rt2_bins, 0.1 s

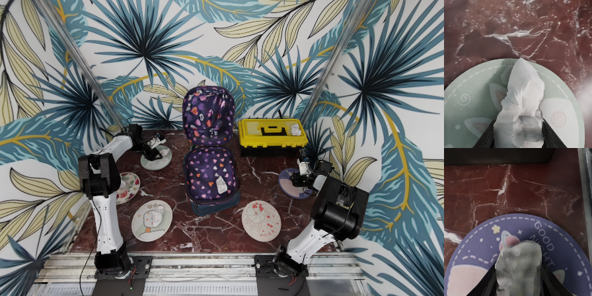R 380 -470 17, 58 5 -81, 3 -100 -4, 44. L 526 290 22, 29 -37 -88, -73 -68 4, 45. Camera -38 -61 799, 62 -2 -78, -1 -100 1

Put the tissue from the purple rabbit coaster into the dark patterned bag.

0 127 128 127 128 128 128 152 128 128 128 128 129 128 154
